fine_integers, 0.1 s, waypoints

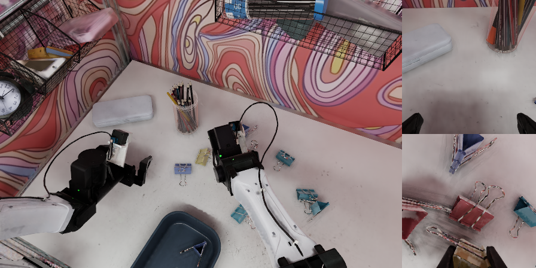R 481 1 47, 59 -15 -80, 30 -87 38, 30. L 366 304 67, 87 2 -49, 1 -100 -2, 93. Camera 135 -10 722, 48 21 -85, 40 -92 0
48051,69,4693,26668,5968,8257,3020,36621,30404,6711,-26922,-69,-15797,9311

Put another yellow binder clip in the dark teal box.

47227,442,11650,26641,5694,8737,1988,36626,30395,6719,-26922,-63,-15805,9309
